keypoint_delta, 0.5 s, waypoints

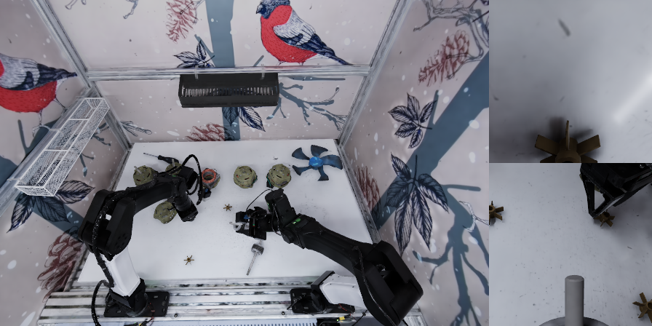R -23 747 338, -83 52 17, 5 -24 97, 44. L -240 847 430, 2 100 4, 59 2 -80, 48. Camera 880, -1 77 64, 100 1 0

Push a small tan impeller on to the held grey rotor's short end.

R500500500502489542497510457 L499514502495500500498502491
